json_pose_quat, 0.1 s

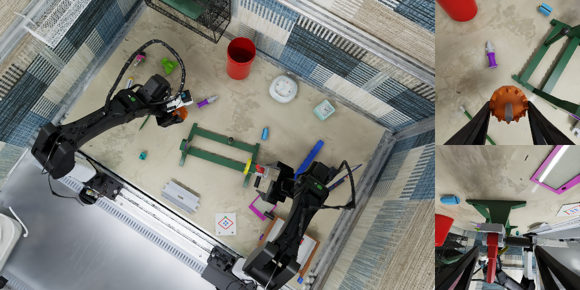R 317 -223 130, -4 64 -76, -98 -17 -9, 90. L 358 160 113, 33 -40 -86, -65 -75 10, 56. Camera 163 -126 1189, 16 9 -98, 53 -85 0
{"right": {"position": [0.317, -0.223, 0.130], "rotation": [0.253, -0.729, 0.592, 0.232], "gripper": 0.090}, "left": {"position": [0.358, 0.160, 0.113], "rotation": [0.138, 0.907, -0.326, 0.229], "gripper": 0.056}}

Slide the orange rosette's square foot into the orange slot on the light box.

{"right": {"position": [0.319, -0.219, 0.125], "rotation": [0.252, -0.729, 0.593, 0.230]}, "left": {"position": [0.378, 0.154, 0.169], "rotation": [0.176, 0.869, -0.338, 0.315], "gripper": 0.015}}
